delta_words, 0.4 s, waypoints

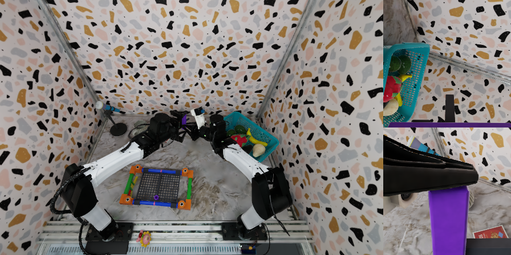R -24 603 520, -82 20 53, 57 31 76, 18. L -29 589 528, 57 32 75, 1 -92 38, 103. Camera 889, 1 76 64, 100 -1 0

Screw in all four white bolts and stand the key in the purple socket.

R right 0 cw 1 close 15 L up 3 away 1 cw 1 open 1
